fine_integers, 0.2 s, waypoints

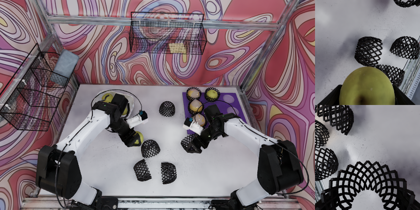R 263 -131 99, -3 53 -85, 81 -49 -33, 89. L 257 141 158, -1 -47 -88, -82 -51 27, 72. Camera -121 54 886, 62 -2 -78, 1 -100 3
26266,-13144,9929,-23265,-11918,-3111,8870,25669,14078,15848,23895,-12386,2984,7223

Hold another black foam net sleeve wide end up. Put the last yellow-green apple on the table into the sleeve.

28990,-12370,12406,-21665,-12631,-5791,7806,28147,10925,18692,21660,-13022,4547,6888
